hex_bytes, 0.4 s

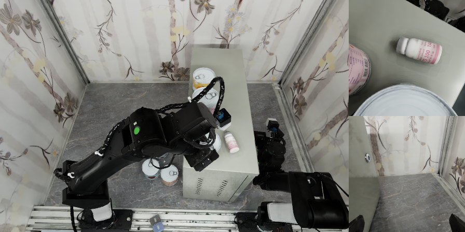R 353 762 465, 14 8 99, 99 3 -15, 94. L 76 532 257, 54 79 28, 46 0 -89, 74. Camera 926, -2 83 56, 100 2 0

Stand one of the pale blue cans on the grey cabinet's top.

8008008008008008000007838008777F27F581060E
